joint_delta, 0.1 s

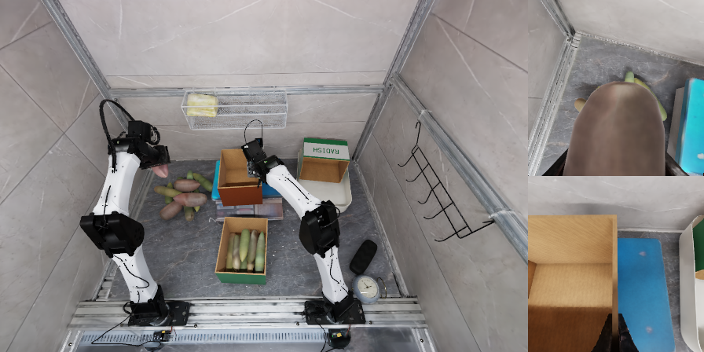R joints 33 123 119 -46 21 22, 504 -51 218, 70 2 -72, 4 -100 1, 4. L joints 4 116 127 -67 -5 -11, 498 352 276, 55 12 -82, 26 -96 4, 61. Camera -109 -72 913, 63 1 -78, -1 -100 -2

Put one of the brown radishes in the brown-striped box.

R504510497532507506522 L500500500500500500460
